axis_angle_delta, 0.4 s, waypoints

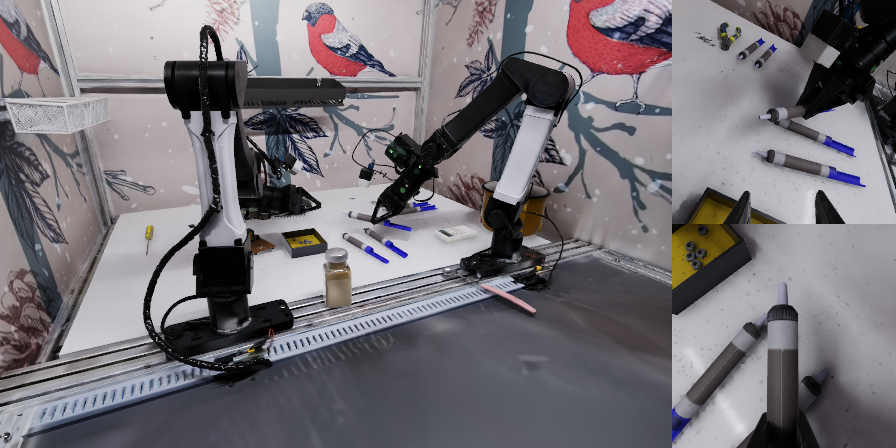R 258 -114 58, 34 52 -79, 76 -64 -9, 18. L 276 63 111, 12 -94 -32, -90 -24 37, 40. Camera -511 336 390, 85 -37 -37, -40 -92 0

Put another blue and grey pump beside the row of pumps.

right position: 1.7 3.7 1.8; rotation: 0.23 -0.21 0.95 26.6; gripper: 0.0
left gripper: 4.0
